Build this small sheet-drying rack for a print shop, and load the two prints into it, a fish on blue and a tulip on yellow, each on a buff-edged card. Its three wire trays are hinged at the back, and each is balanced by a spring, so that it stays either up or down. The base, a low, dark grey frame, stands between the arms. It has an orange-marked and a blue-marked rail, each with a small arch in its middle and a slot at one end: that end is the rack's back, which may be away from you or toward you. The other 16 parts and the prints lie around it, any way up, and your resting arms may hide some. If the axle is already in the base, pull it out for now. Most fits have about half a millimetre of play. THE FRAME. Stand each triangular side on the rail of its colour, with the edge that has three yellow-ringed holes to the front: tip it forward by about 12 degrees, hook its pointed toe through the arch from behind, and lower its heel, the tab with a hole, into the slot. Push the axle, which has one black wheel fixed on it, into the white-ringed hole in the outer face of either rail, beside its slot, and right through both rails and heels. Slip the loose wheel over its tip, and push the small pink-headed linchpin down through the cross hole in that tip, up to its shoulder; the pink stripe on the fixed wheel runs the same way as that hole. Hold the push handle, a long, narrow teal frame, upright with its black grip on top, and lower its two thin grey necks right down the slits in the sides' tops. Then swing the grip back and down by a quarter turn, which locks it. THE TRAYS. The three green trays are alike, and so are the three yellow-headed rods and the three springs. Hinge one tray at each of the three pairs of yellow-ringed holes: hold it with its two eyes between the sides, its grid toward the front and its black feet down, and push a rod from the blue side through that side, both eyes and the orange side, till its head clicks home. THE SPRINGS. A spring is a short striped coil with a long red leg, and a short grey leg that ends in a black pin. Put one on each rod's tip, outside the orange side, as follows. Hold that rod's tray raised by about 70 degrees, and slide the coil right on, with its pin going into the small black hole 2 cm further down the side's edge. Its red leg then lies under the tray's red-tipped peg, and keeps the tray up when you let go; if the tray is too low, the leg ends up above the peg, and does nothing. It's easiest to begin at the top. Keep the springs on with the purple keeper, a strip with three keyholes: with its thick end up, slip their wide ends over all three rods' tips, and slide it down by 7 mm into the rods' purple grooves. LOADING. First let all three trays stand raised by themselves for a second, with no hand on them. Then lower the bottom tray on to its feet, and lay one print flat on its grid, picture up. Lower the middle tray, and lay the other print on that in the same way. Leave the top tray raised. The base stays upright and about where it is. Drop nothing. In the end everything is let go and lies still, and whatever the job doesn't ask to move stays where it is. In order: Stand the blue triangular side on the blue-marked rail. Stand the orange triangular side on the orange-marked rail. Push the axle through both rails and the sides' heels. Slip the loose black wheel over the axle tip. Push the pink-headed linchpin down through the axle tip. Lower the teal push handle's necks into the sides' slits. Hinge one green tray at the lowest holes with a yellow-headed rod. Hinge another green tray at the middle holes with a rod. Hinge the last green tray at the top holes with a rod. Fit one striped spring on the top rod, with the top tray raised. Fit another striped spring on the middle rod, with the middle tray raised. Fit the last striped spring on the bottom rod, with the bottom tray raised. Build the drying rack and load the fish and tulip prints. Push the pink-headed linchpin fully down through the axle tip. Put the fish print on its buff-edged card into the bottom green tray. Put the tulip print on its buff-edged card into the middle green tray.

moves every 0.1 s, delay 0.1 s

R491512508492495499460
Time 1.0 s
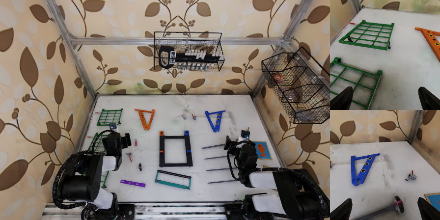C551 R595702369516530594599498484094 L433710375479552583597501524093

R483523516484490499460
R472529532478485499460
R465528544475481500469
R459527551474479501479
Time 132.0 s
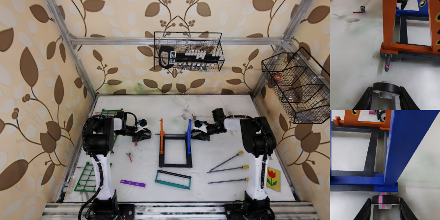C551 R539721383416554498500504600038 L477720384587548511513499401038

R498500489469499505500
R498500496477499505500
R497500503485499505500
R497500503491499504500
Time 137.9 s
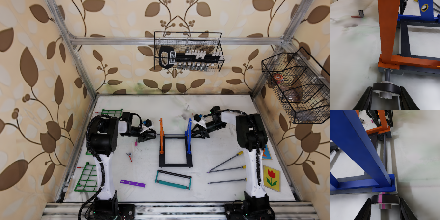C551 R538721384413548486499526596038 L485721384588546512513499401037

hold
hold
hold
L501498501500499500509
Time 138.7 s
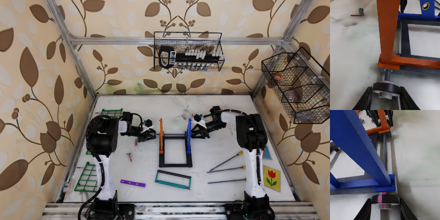C551 R538721384413548486499526597038 L485721384587547512514499401038

L509499501
L509499501
L509498501
L509499500
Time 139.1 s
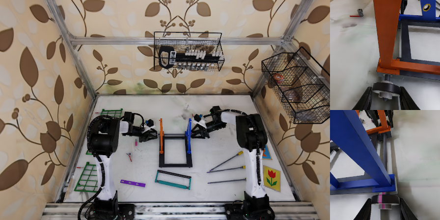C551 R538721384413548486499526597038 L488721384587547512514499401038

L509499500
L507499500
L505499500
L504499500
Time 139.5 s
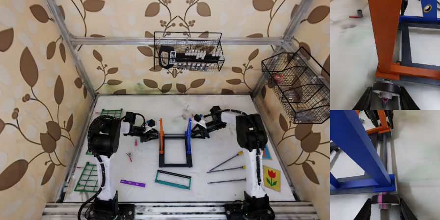C551 R538721384413548486499526597038 L489721384587547512514499401038

L503499500
L503499500
L502499500
L502499500
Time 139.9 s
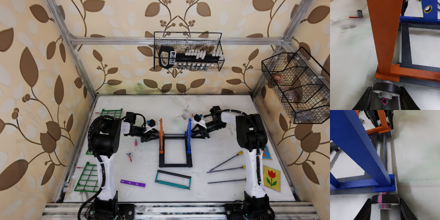C551 R538721384413548486499526597038 L489721384587547512514499401038

hold
hold
L500499500500501500514
L500499500500500500510
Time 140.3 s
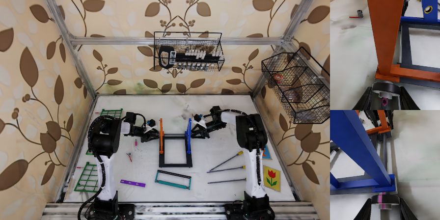C551 R538721384413548486499526597038 L489721384587547512515499401043

hold
L498499502
L498499502
L498499502
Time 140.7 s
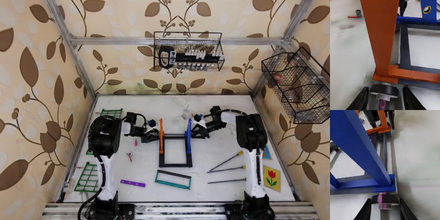C551 R538721384413548486499526597038 L490721384587547512514498401048

L498499502
L498499502
L499499501
hold
L490498496499500501500
L480497491498501503500
L469487498501497510500
L462477508505493516500
L471454523515485523500
